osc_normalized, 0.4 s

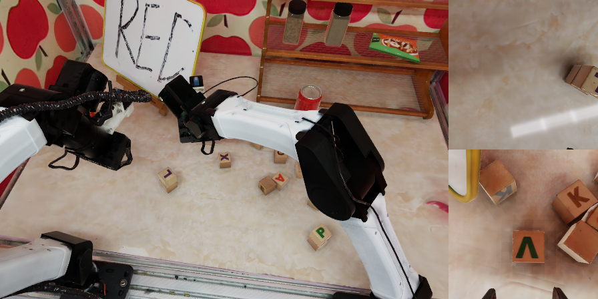R 372 113 71, 58 14 -80, 25 -97 1, 40. L 219 264 146, 32 -8 -94, -26 -97 0, 45. Camera -118 -8 695, 57 7 -82, 12 -99 0

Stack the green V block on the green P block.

[0.102, 0.006, -0.117, 0.007, -0.007, 0.006, 0.19, 0.000, 0.000, 0.000, 0.000, 0.000, 0.000, 0.03]
